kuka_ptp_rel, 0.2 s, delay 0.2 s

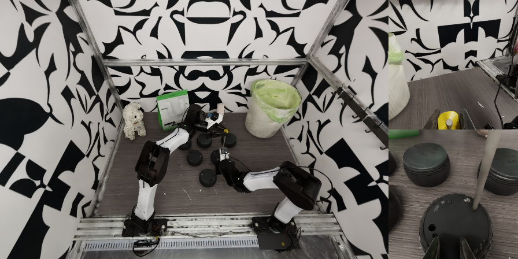R joints 48 97 33 26 34 22, 322 -79 57, 85 14 -52, 16 -99 1, 22. L joints -28 119 92 15 75 18, 362 -82 266, -26 -96 -6, -96 27 -9, 23. Camera -129 98 898, 63 -3 -78, -2 -100 2

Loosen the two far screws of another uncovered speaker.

R: PTP_REL {A1 0.00, A2 -0.18, A3 0.06, A4 -0.24, A5 0.00, A6 0.00}
R: GRIP(22.0)
L: PTP_REL {A1 -0.36, A2 1.49, A3 3.28, A4 -7.48, A5 -1.17, A6 2.84}
L: GRIP(0.0)
